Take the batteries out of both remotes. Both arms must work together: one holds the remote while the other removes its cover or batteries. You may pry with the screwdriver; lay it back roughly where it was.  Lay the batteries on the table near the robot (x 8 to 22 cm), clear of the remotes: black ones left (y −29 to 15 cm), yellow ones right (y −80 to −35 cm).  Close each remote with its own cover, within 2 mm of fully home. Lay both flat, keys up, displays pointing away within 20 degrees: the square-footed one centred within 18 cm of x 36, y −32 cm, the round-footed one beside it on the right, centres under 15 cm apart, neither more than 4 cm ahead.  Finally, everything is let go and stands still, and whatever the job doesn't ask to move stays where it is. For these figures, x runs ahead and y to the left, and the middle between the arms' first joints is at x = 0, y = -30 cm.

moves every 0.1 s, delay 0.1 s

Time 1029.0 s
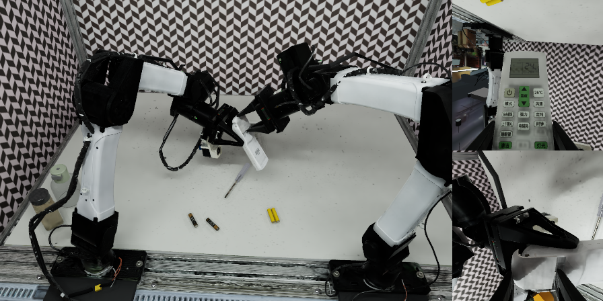C541 R511624420429564529554576465038 L514634417587526457541511590053

R498501494
R499501494
R499501494
R500501494499498500500
R500502495498498499500
R501502495498498498500
R502503495497498497500
R502503496497498496500
R503503496497498496500
R503503498497498496500
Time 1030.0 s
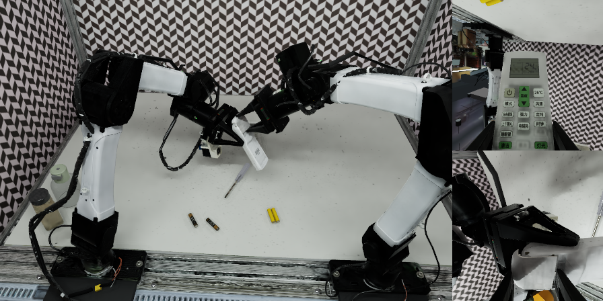C541 R511624420429565528555576465038 L514634417587526457541510590053

R504503498498499497500
R504503498498499497500
R504503498498499498500
R503503498498499498500
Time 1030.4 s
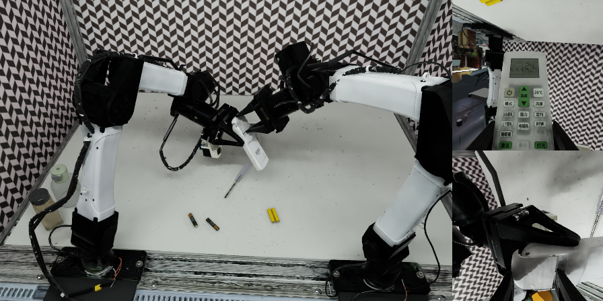C541 R511624419430566527556575465038 L514634417587526457542510590053

R503503499
R503503499
R502502499
R501502499
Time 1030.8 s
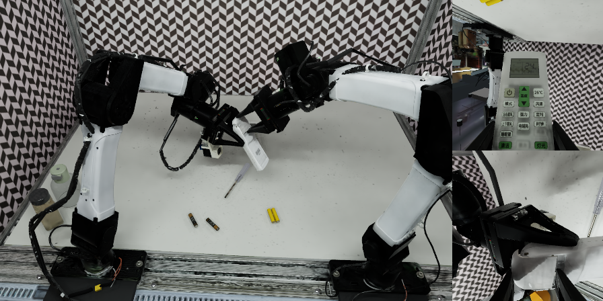C541 R511624419430567526558574465038 L515634416586526457542510590053

hold
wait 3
R500501499499500499500
R501502499
R503504498
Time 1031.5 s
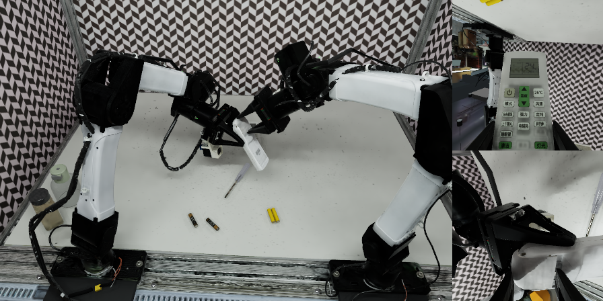C541 R511625419431567526558573464038 L515634416586526457542510590053

R504506498
R505508497
R506510496
R507511496
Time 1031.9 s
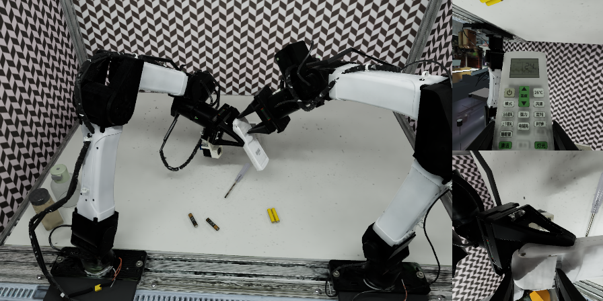C541 R511625419431567525558573464038 L515634416586526457542510590053

R506511496
R507510496
R507510496
R507510496499501497500
